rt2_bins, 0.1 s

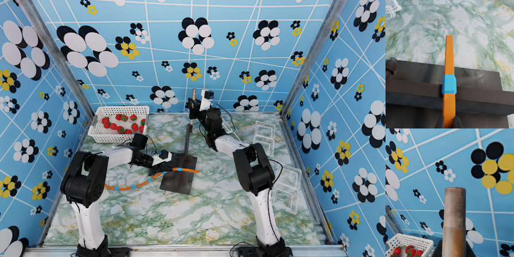R 602 -32 253, 86 50 12, 50 -78 -38, 17. L 344 70 69, -7 -86 -51, -100 7 2, 10. Camera -91 -39 909, 62 0 -78, 0 -100 -1

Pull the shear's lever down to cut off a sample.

0 107 134 137 116 119 135 249 128 128 128 128 127 128 237
